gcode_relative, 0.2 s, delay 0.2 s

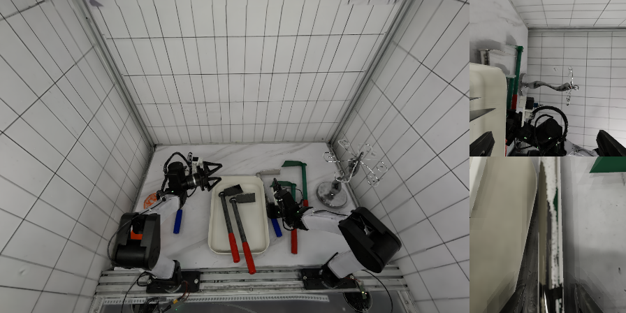R 297 -114 19, 54 32 -78, 18 -95 -27, 41. L 372 125 215, 40 -91 -11, 3 -11 99, 91. Camera -106 59 896, 64 -1 -77, -2 -100 -1

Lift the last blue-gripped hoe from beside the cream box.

T1 G91 G1 X0.4 Y1.2 Z-2.1 A0.0 B0.0 C0.0 S0.0
T2 G91 G1 X0.0 Y0.0 Z0.0 A0.0 B0.0 C0.0 S91.8
